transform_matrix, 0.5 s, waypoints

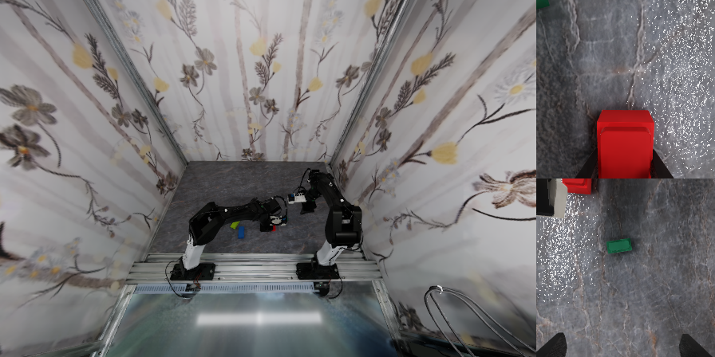R 296 -245 128, -4 34 -94, 100 9 -2, 77. L 220 -71 17, -1 -24 -97, -100 0 1, 31. Camera -127 -53 900, 63 -1 -78, -1 -100 1
right matrix: -0.078 0.996 -0.044 0.296 0.937 0.088 0.338 -0.245 0.340 -0.015 -0.940 0.128; gripper: 0.077
left matrix: 0.003 -1.000 -0.009 0.220 -0.970 -0.001 -0.243 -0.071 0.243 0.009 -0.970 0.017; gripper: 0.031

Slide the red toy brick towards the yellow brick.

right matrix: -0.080 0.996 -0.044 0.296 0.937 0.090 0.338 -0.245 0.340 -0.014 -0.940 0.128; gripper: 0.076
left matrix: -0.002 -1.000 -0.009 0.221 -0.970 0.004 -0.242 -0.071 0.242 0.008 -0.970 0.018; gripper: 0.051
